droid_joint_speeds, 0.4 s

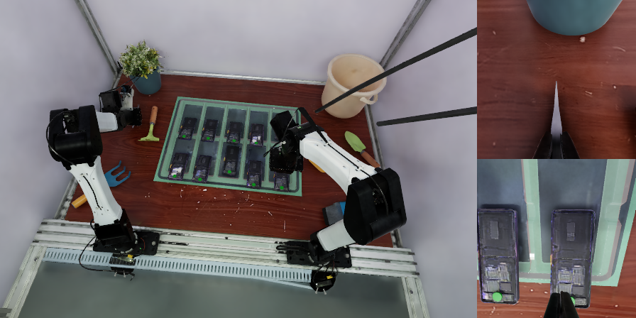R joints 26 86 61 -57 0 29, 252 -179 92, 10 4 -99, -4 -100 -4, 0. L joints 14 121 66 10 9 10, 512 407 13, 72 1 -69, 1 -100 -1, 8. Camera -147 -45 872, 48 1 -88, 6 -100 2

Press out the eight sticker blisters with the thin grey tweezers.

[-0.01, 0.00, -0.01, -0.03, -0.01, -0.02, 1.00, 0.00, 0.00, 0.00, 0.00, 0.00, 0.00, 1.00]
